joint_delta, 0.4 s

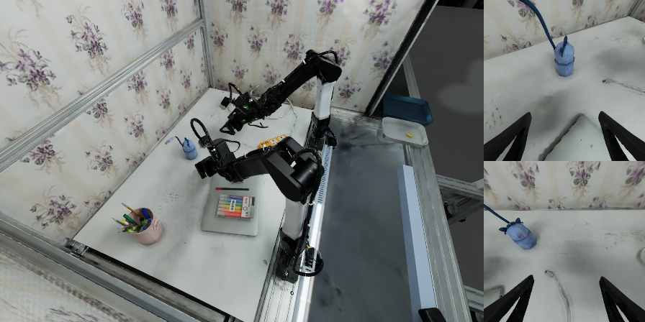R joints 31 102 59 2 26 20, 427 -111 124, 82 1 -57, 1 -100 1, 94. L joints -24 100 49 16 4 2, 417 109 100, 73 -38 -57, -47 -88 0, 94. Camera 82 574 770, 23 -59 -77, -93 -36 0

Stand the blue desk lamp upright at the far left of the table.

R452423436501421445501 L332668709436139255501
